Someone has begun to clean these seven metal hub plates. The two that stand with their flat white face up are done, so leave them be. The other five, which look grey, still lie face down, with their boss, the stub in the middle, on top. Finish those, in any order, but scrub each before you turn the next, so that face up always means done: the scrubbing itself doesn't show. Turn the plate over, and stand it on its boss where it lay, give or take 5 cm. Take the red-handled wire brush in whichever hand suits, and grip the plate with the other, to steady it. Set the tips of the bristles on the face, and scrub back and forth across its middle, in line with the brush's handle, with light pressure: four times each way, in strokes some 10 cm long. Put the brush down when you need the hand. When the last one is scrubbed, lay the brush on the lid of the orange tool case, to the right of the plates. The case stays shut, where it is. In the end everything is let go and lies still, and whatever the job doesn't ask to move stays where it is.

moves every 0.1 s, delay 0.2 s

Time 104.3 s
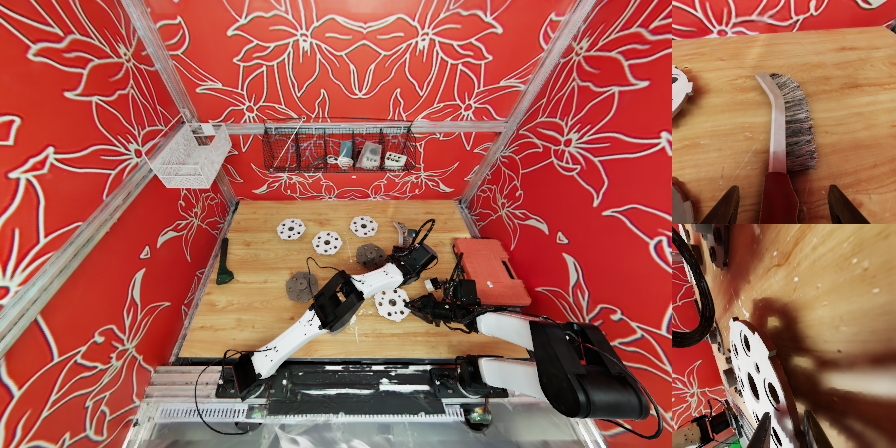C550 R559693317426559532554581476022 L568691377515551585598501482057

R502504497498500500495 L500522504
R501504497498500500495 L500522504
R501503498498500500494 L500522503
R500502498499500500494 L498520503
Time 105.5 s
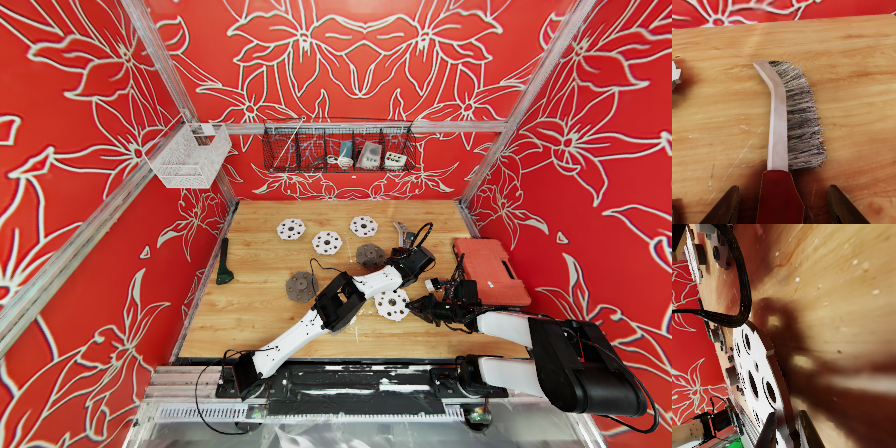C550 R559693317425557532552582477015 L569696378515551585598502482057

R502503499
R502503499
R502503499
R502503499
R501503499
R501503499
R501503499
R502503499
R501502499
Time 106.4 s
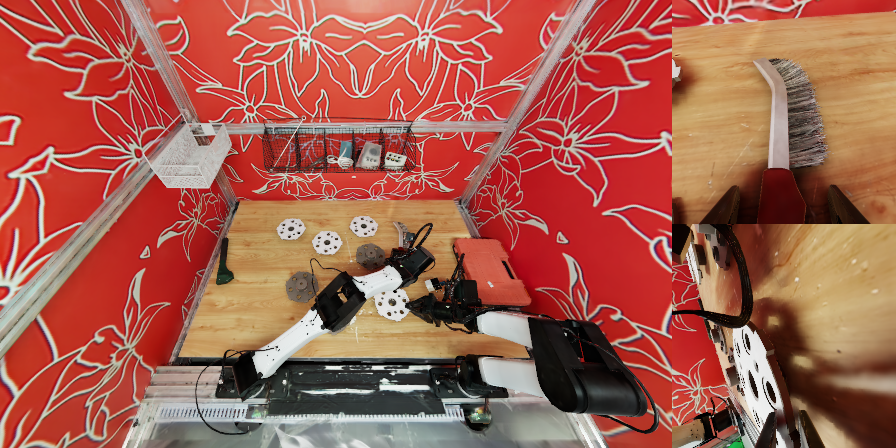C550 R559693317425557532552582476015 L568697378514551585598503482057

R501502499
R502502500 L501498500500500499460
R502502500 L501498500500500499460
R502502500 L500498500500500500463
R501502500 L501498500500500500472
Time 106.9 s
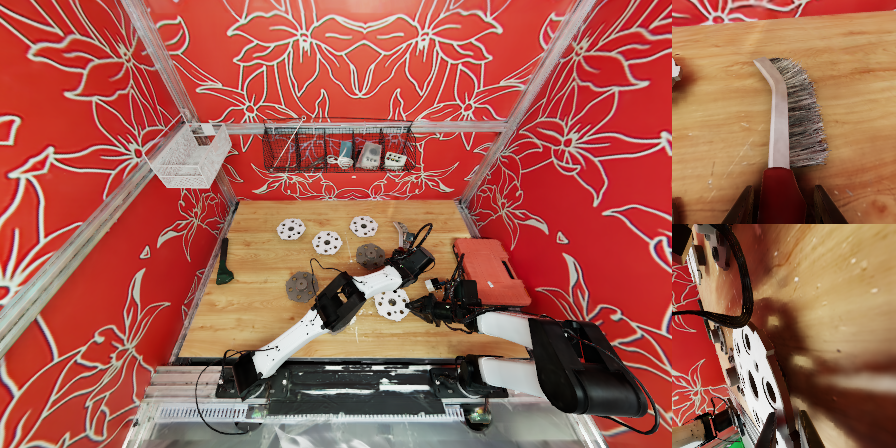C550 R559693317425557532552582476015 L568697378514551585598503482034

R501502500 L500499500500500500472
R501502500 L500498500500500500472
R501502500
R501502500
R501502500 L500494500
R501502500 L500489500
R501502500 L499475500
R501502501 L498461499
R501502500 L489445494502503504490
R501502500 L481430491505505506490
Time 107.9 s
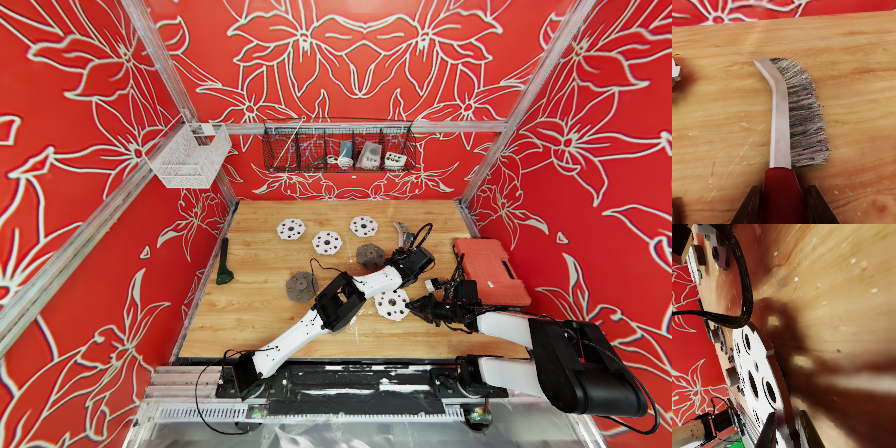C550 R559693317425557532552582476015 L568697377514552584598504482030

R501502500 L471418486509508509490
R501502500 L482426494510506504490
R501502500 L480425494512507504490
R501502500 L474428492514508507490
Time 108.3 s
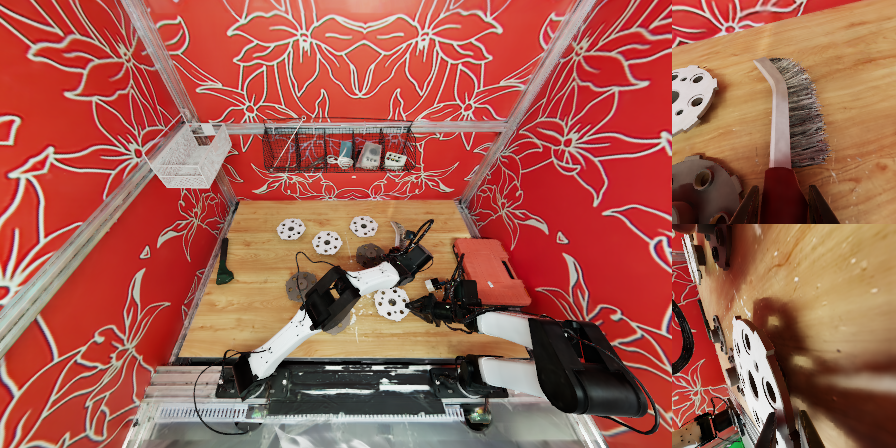C550 R559693317425557532552582476015 L560687372512555582596516475030

R501502500 L460431485514510513490
R501502500 L460423485515511514490
R501502500 L477430495515507506490
R501502500 L478430495515507506490
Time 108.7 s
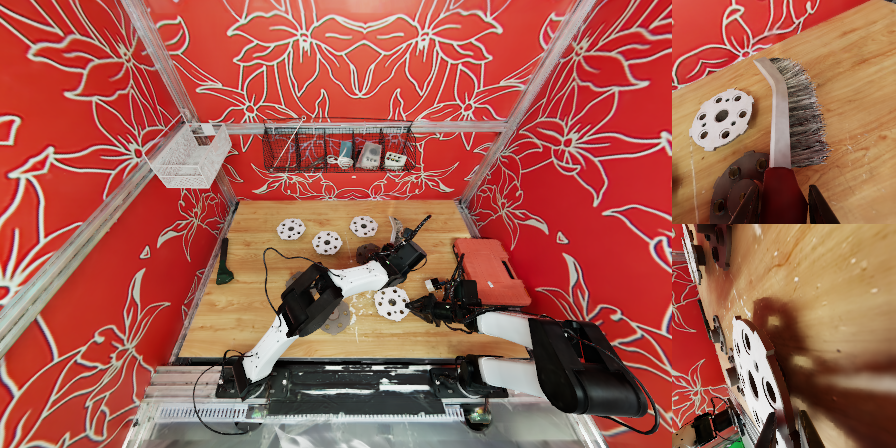C550 R559693317425557532552582476015 L549673365514553584589530466030

R501502500 L476440489515508510490
R501502500 L467447480515509516490
R501502500 L469445477517509517490
R501502500 L473442476519510517490
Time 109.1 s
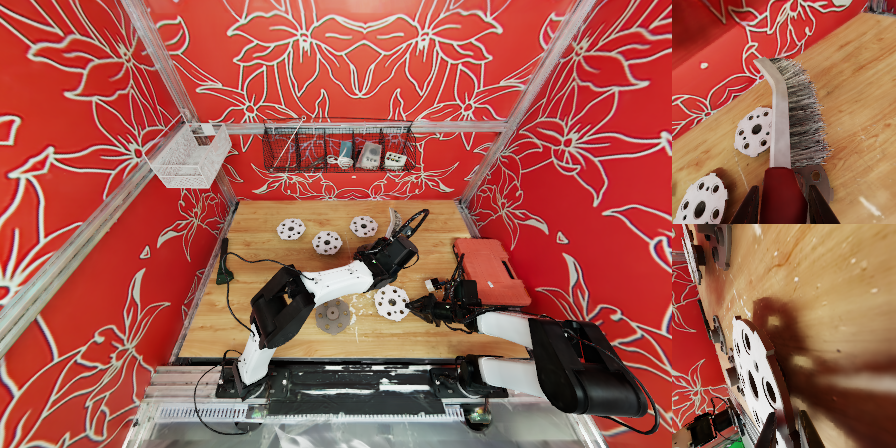C550 R559693317425557532552582476015 L541659361518547586580544460030

R501502500 L477444474519510517490
R501502500 L479449472518510518490
R501502500 L484459472518509518490
R501502501 L488468473518508519490
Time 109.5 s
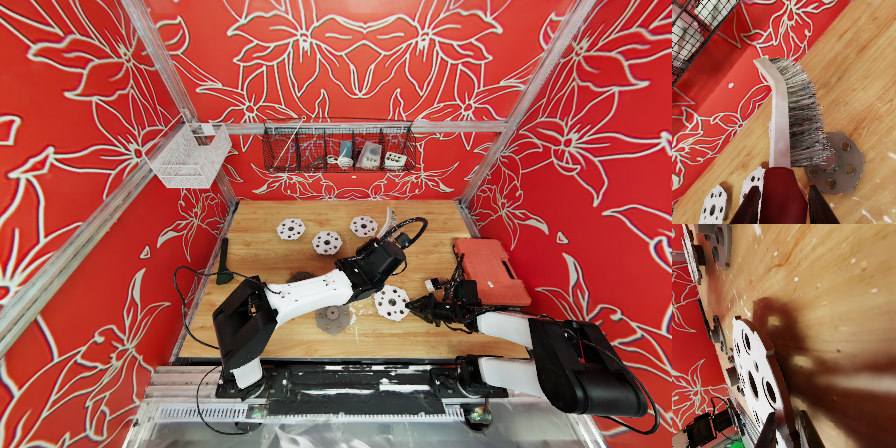C550 R559693317425557532552582476015 L531648352520541589563565457030

R501502500 L494479473518508520490
R501502500 L498485473518507520490
R501502500 L500488473518507519490
R501502500 L501487473518506517490
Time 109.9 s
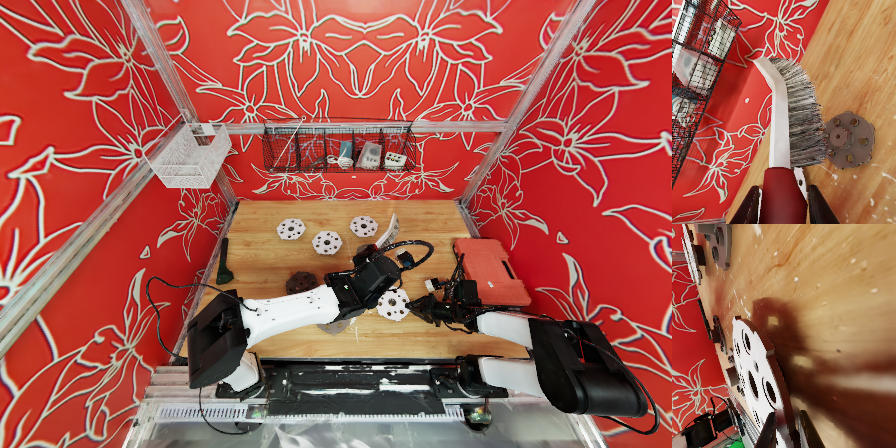C550 R559693317425557532552582476015 L527645342523534591539583459030

R501502500 L506492476518505515490
R501502500 L511497477518504514490
R501502500 L511495485515501509490
R501502500 L515505488513500509490
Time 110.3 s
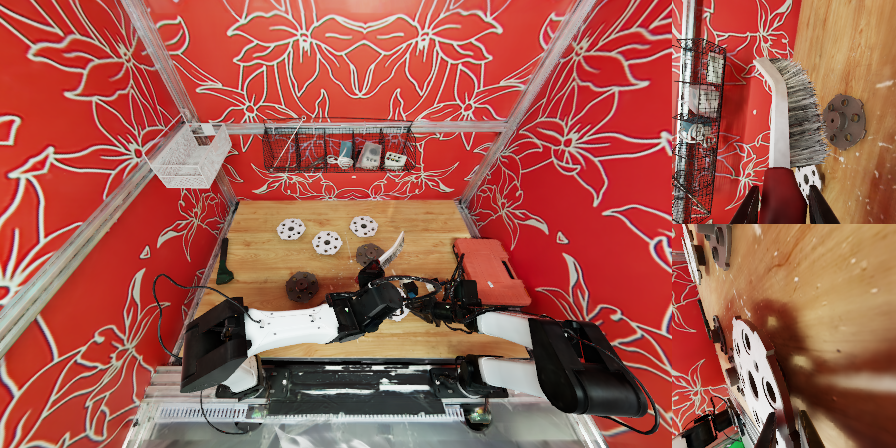C550 R559693317425557532552582476015 L529649332526529592511594468030

R501502500 L517514488512500509490
R501502500 L517519487511500510490
R501502500 L519523484511501510490
R501502500 L519520485511500509490
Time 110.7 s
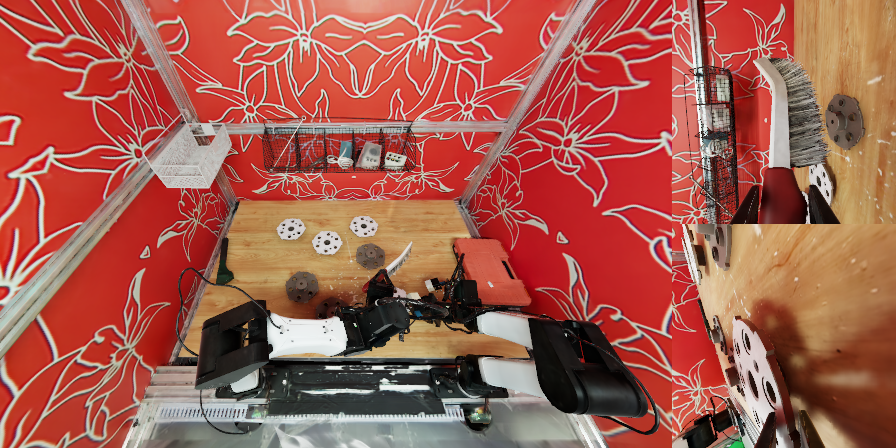C550 R559693317425557532552582476015 L534654327527523594495597478030

R501502500 L517517487511500507490
R501502500 L512515490509499503490
R501502500 L508510494507498500490
R501502501 L504506497505497497490
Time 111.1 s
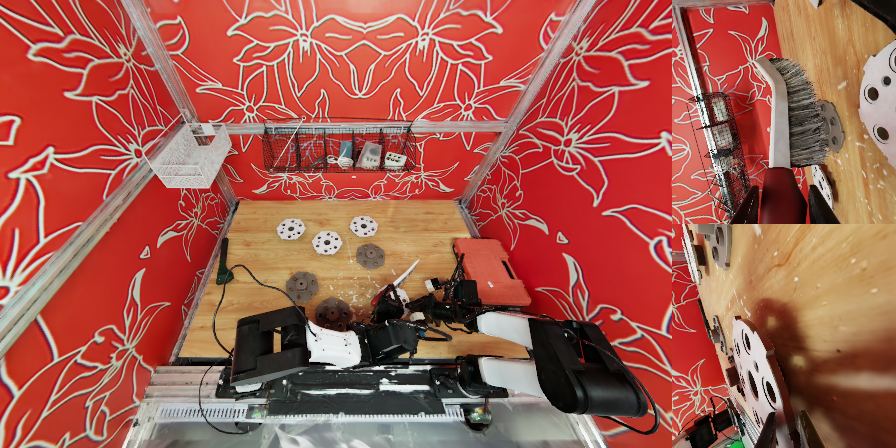C550 R559693317425557532552582476015 L540666321528520594478596486030

R501502501 L502505499504497496490
R501502500 L502503499503498496490
R501502500 L501503499503498495490
R501502500 L500504498502498495490
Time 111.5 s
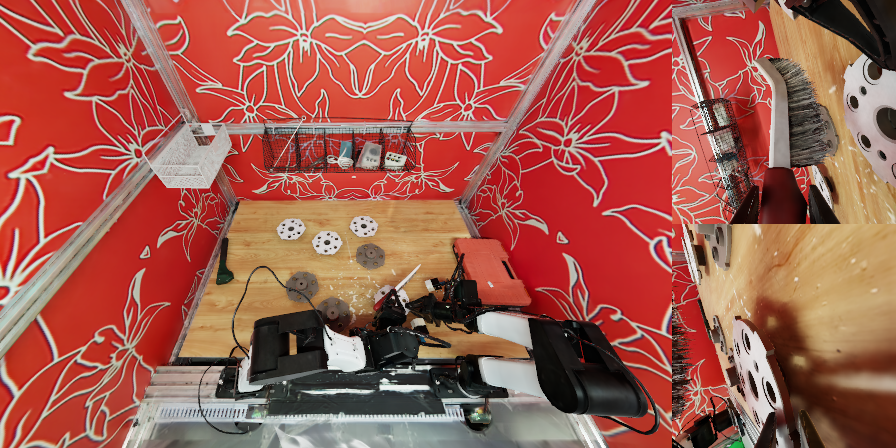C550 R559693317425557532552582476015 L542670320527517595474596490030

R501502500 L500505498502498495490
R501502500 L500506499502498496490
R501502500 L500506499502498496490
R501502500 L499504499502498496490
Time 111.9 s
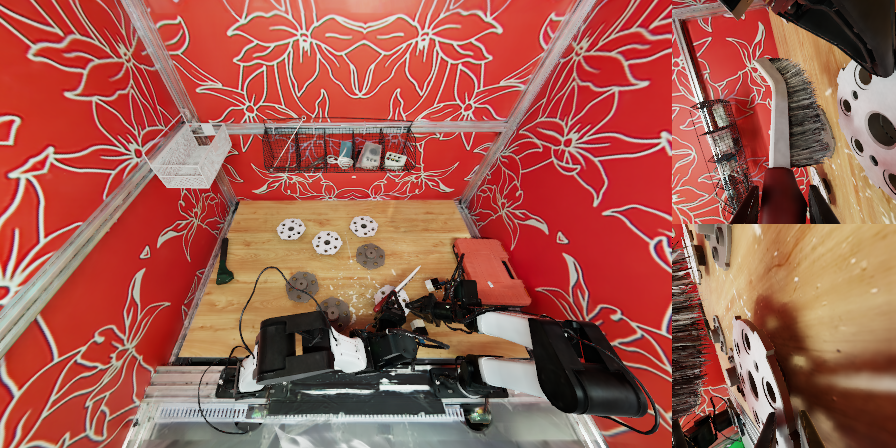C550 R559693317425557532552582476015 L542672320528517595474596491030

R501502500 L499501499501498496490
R501502500 L499498499501497495490
R501502500 L499497499501497495490
R501502500 L499497499501498495490
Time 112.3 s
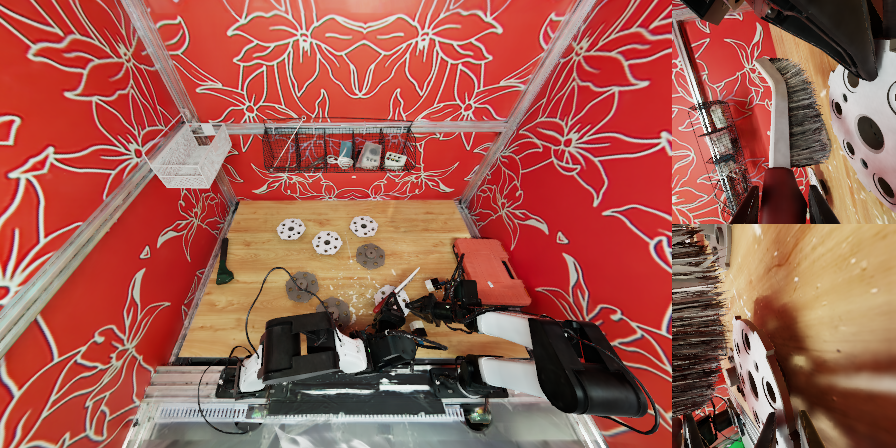C550 R559693317425557532552582476015 L542675320528516595474596491030

R501502501 L500497499501498495490
R501502500 L500498499501498495490
R501502500 L500499500501498497490
R501502500
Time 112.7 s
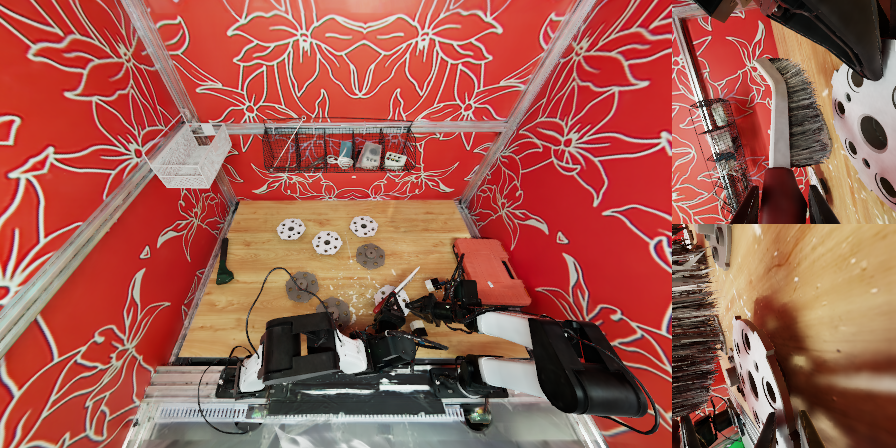C550 R559693317425557532552582476015 L542674320527515595476597491030

R501502500
R501502500 L501498500
R501502500
R501502501
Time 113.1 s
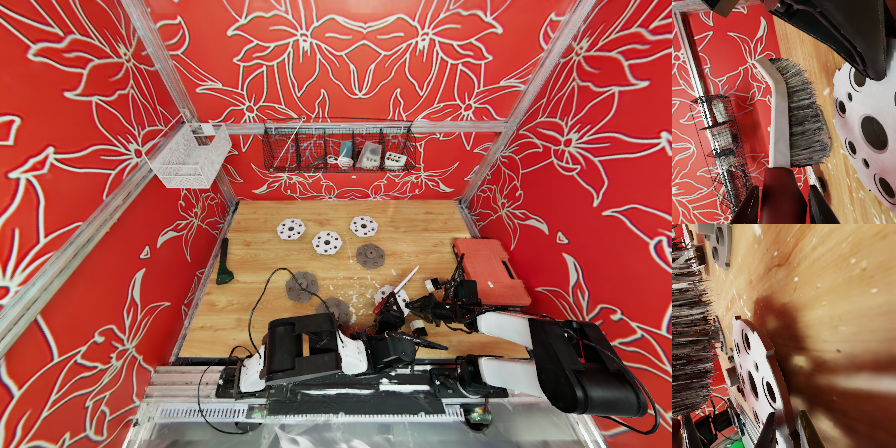C550 R559693317425557532552582476015 L542674320526514596477597492030

R501502500
R501502500 L501502499
R501502500 L501505499
R501502501 L501511498
R501502500 L501515497
R501502500 L501513497
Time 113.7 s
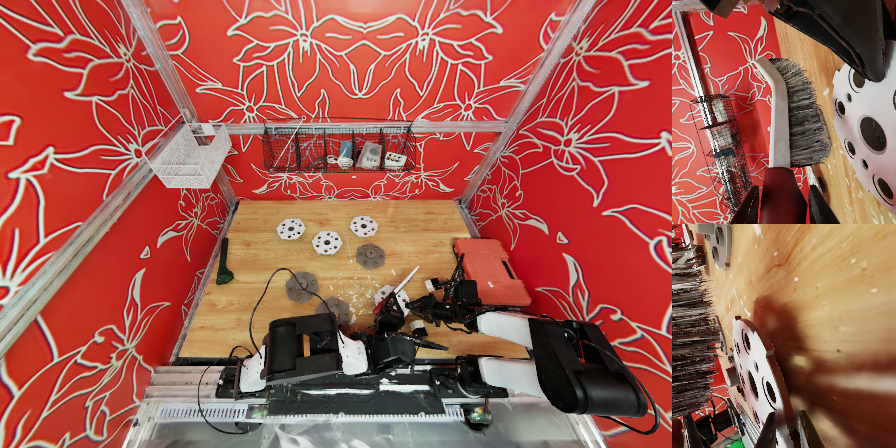C550 R559693317425557532552582476015 L542675320526514596478597492030

R501502500 L501511497
R501502500 L500507498
R501502500 L500508498
R501502500 L501510498
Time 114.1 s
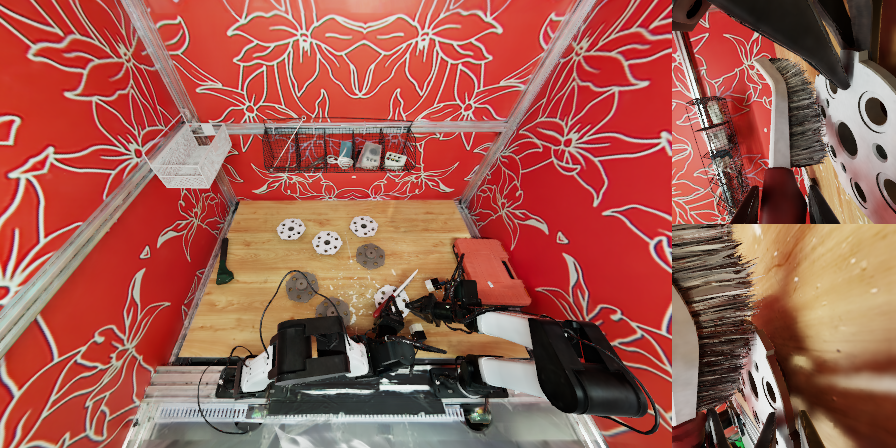C550 R559693317425557532552582476015 L542679319526514596477597492030

R501502501 L501510498
R501502500 L501512498
R501502500 L501514498499502503490
R501502500 L501513498499502504490
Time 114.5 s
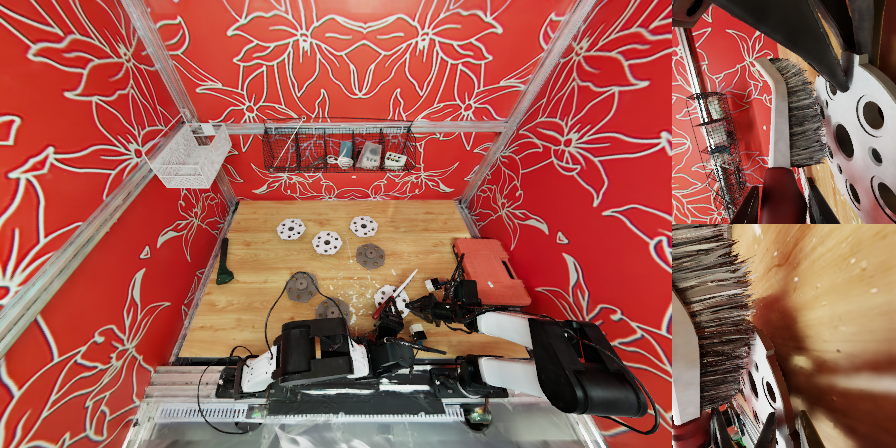C550 R559693317425557532552582476015 L542680319525512596481598492030

R501502500 L502513498499503505490
R501502500 L502512498498503506490
R501502500 L502512498498503506490
R501502500 L502512498498503506490
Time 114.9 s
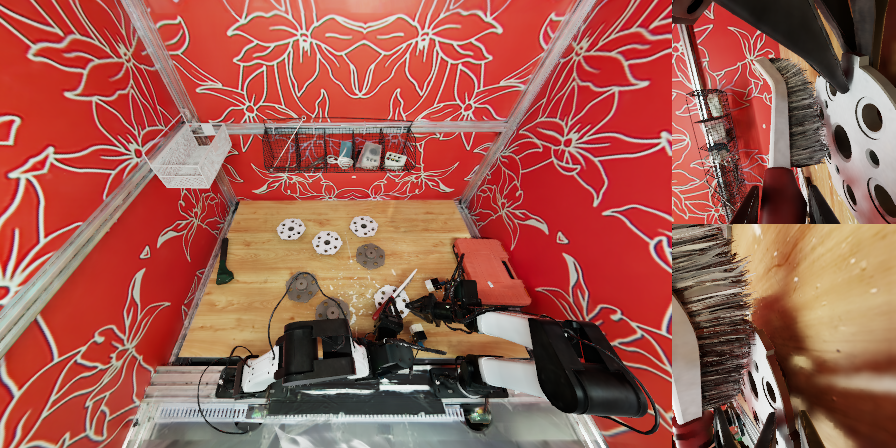C550 R559693317425557532552582476015 L542680318524511596484598493030

R501502500 L502512498499503507490
R501502500 L501511498499503507490
R501502500 L500511499499503507490
L500510499499503506490
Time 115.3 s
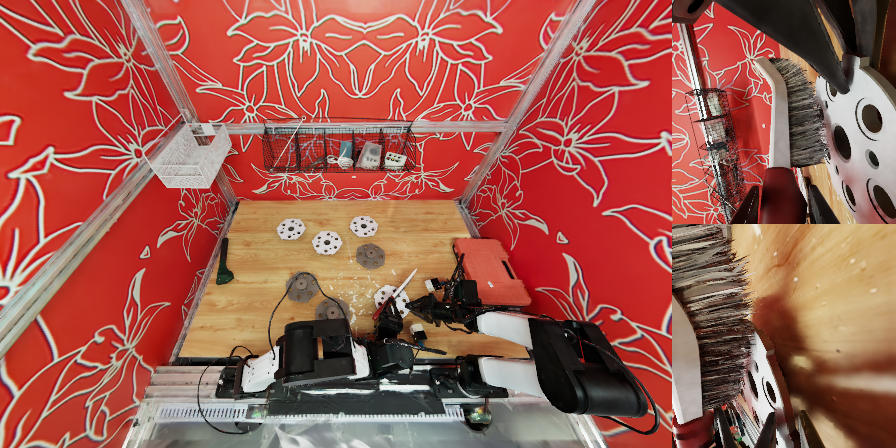C550 R559693317425557532552582476015 L542680318524511596484598492030

L500510499499503506490
L500510499499503506490
L492509491499503506490
L484508483499503506490
L475508474499502506490
L468506467499501506490
L464505465500500506490
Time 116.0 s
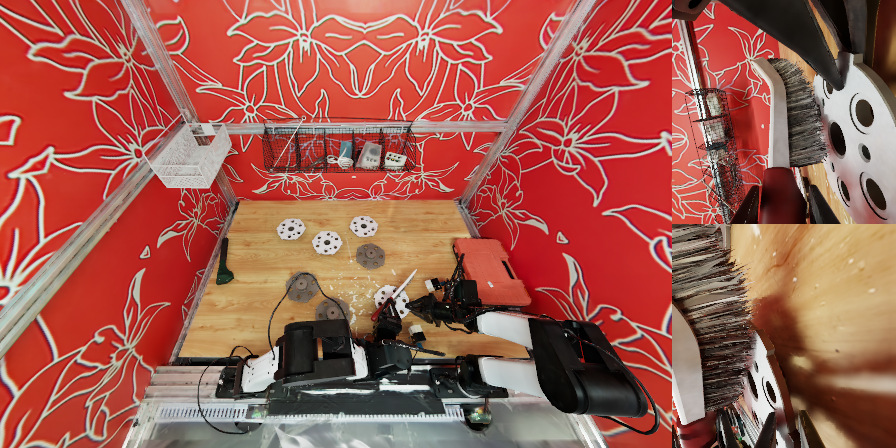C550 R559693317425558532552582475015 L540681317525512596485599492030

L460505467501499506490
L458505470501498507490
L456505472501497507490
L470504487502496507490
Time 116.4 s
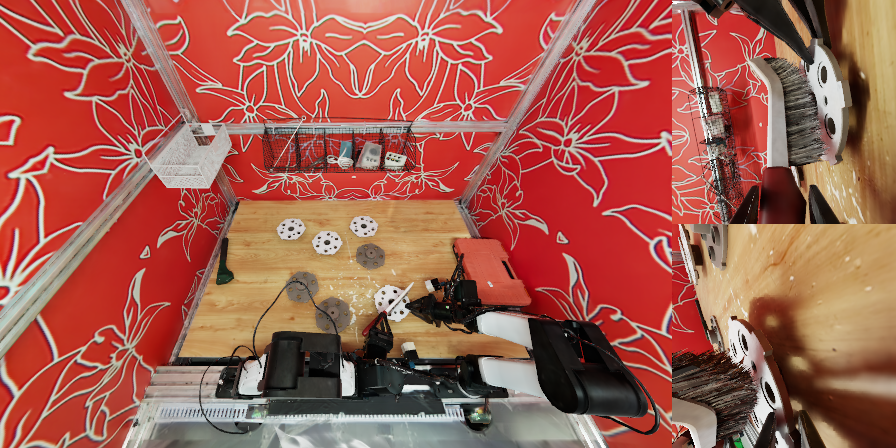C550 R559693317425558532553581475016 L533681305529513595486599491030

L484505502502496507490
L495504514502496507490
L501504518502497507490
L505504523502497507490
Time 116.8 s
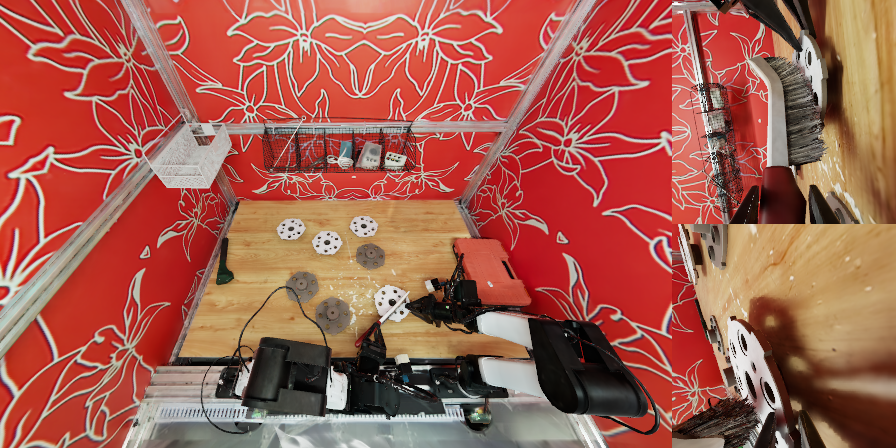C550 R559693317425558532553581475016 L528681299530513594485598491030

L508504524502497506490
L510504523501499506490
L512504521501500505490
L513504520500501505490
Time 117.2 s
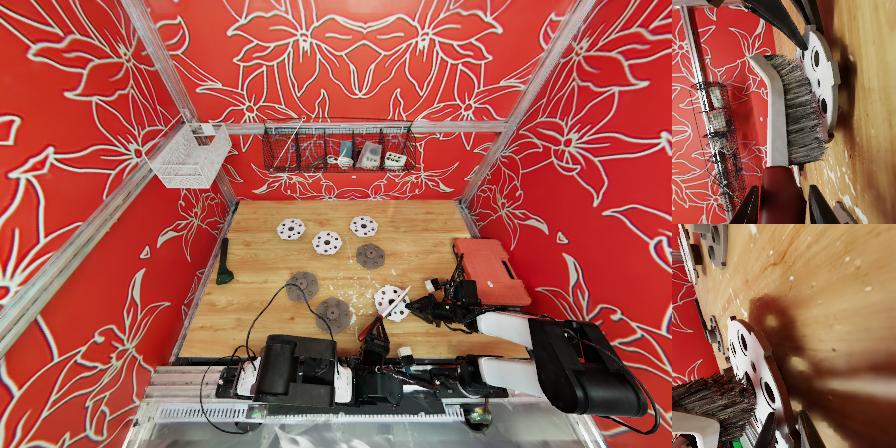C550 R559693317425558532553581475016 L531681304526512596484598492030

L514504520500501505490
L514504520500501505490
L514504520500501505490
L513505520500501504490
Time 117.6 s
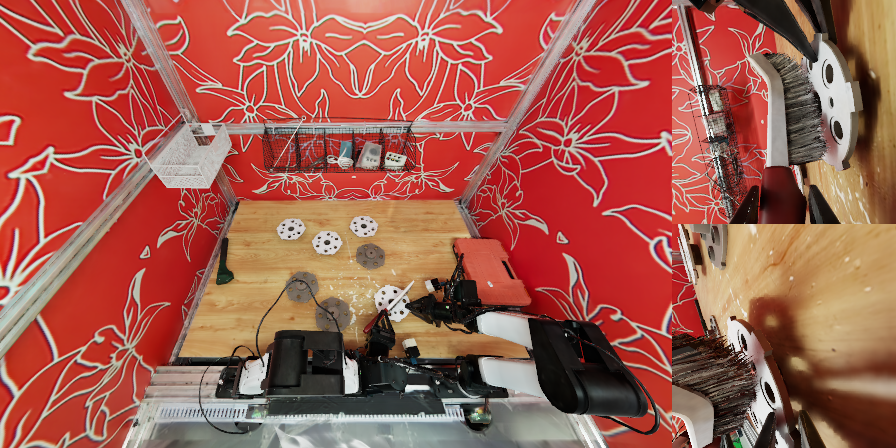C550 R559693317426559532553581475016 L536681309526512596483598492030

L513504520500501504490
L513505520500500504490
L513504520500500504490
L497504505500500504490
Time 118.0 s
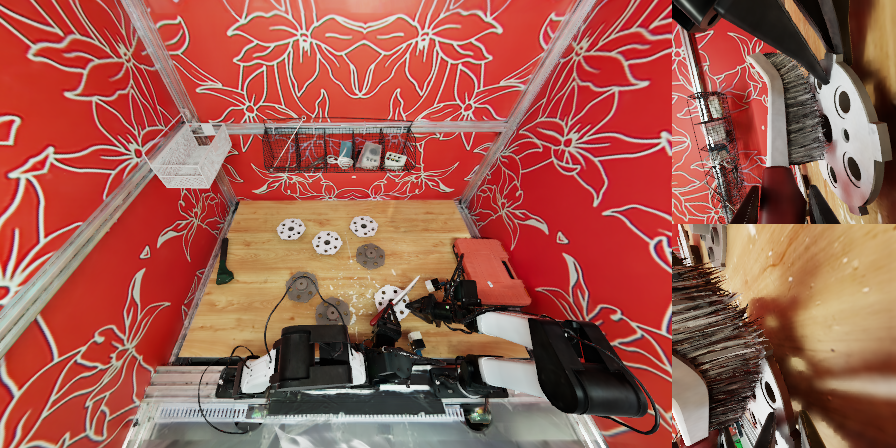C550 R559693317426559532553581475016 L541681314527512596483598492030

L481504490500499504490
L468505479500499504490
L460503472500498505490
L458504469501497506490
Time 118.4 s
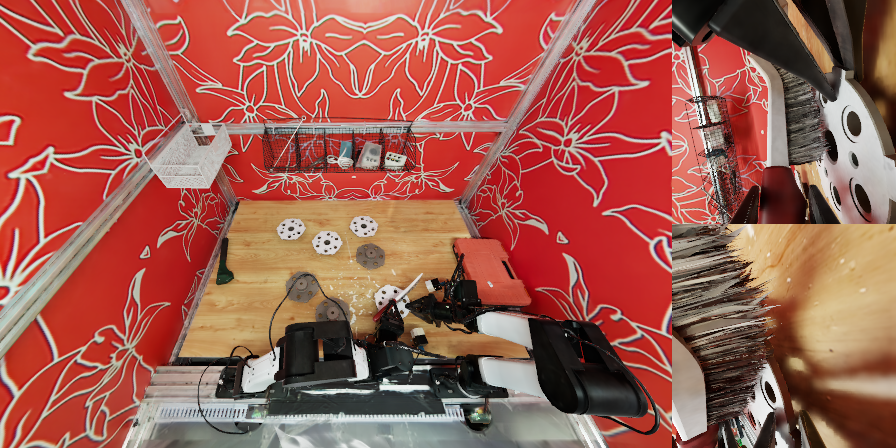C550 R559694317426559532553581474016 L542681316529513595484598492030

L456504470501496507490
L455505472502495507490
L453505473502495507490
L468505488503495508490
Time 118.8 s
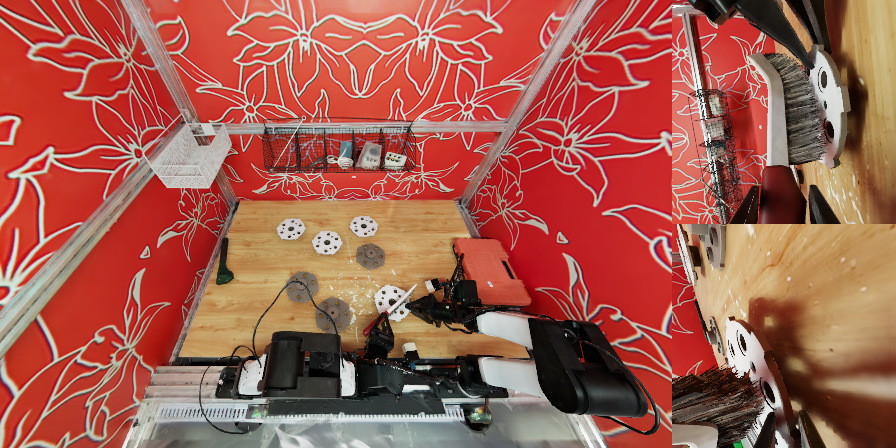C550 R559694317426559532553581475016 L534681305531513594486599491030

L482505503503496508490
L494504515503496507490
L500504519502496507490
L504504523502496507490
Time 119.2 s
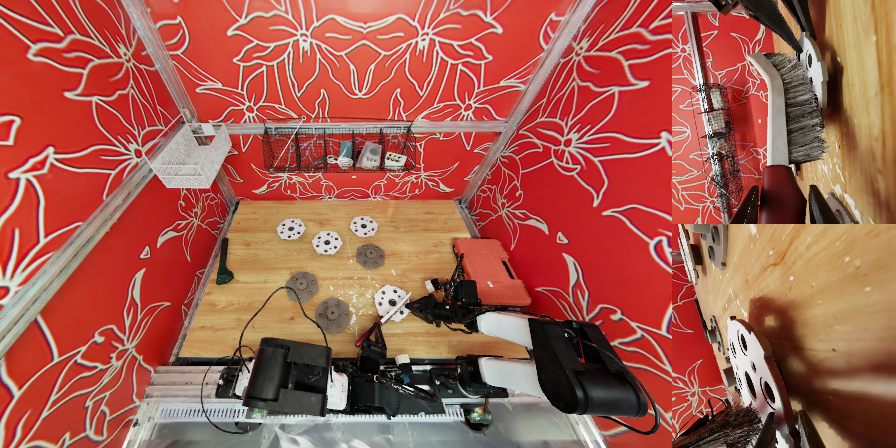C550 R559693317426559532553581475016 L529681299530513594485598491030

L507504524501497506490
L509504523501499506490
L511504522501500505490
L512504521500500505490
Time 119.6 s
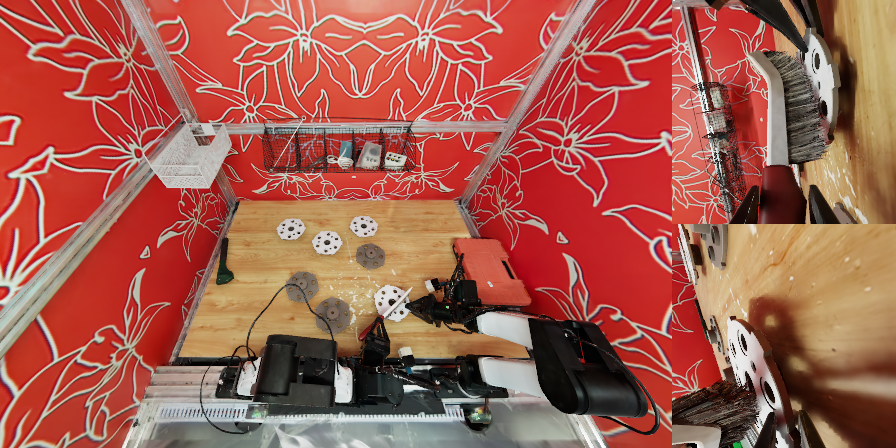C550 R559693317426559532553581475016 L531681304527512596484598492030

L513504521500500505490
L513504520500501505490
L513504520500501505490
L512505519500500504490
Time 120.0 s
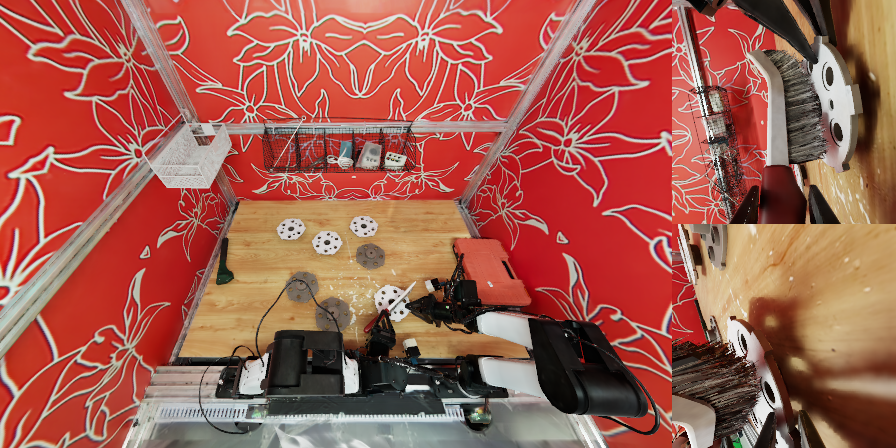C550 R559693317426559532553581475016 L536681309526512596483598492030

L510505517500500504490
L507505515500500504490
L503504511500500504490
L502504511500500504490
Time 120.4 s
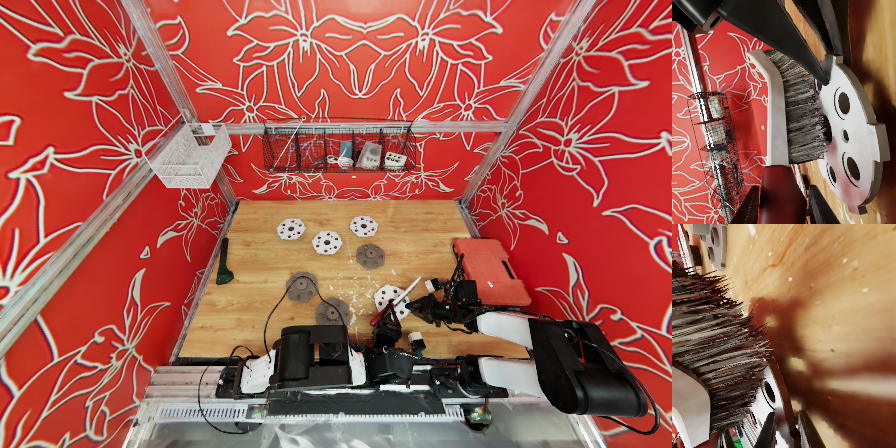C550 R559693317426559532553581475016 L541681314527512596483598492030

L502504511500499504490
L503504512500499504490
L503504512500499504490
L502504512500499503490
